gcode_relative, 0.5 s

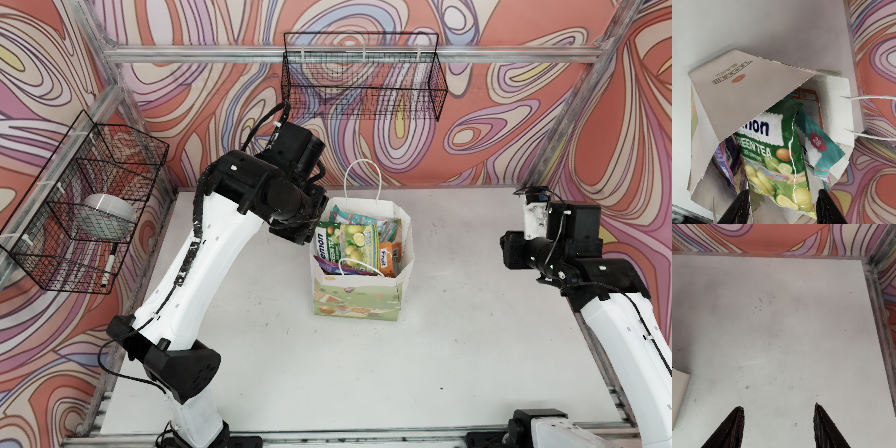R 327 -306 274, 76 -1 -65, -1 -100 1, 40. L 328 95 344, 45 -26 -86, 76 -40 51, 39. Camera -124 60 880, 64 -1 -77, -2 -100 0

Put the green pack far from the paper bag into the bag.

T1 G91 G1 X0.0 Y0.0 Z0.0 A0.0 B0.0 C0.0 S40.2
T2 G91 G1 X1.3 Y56.5 Z-19.7 A15.2 B-6.1 C-13.1 S39.8
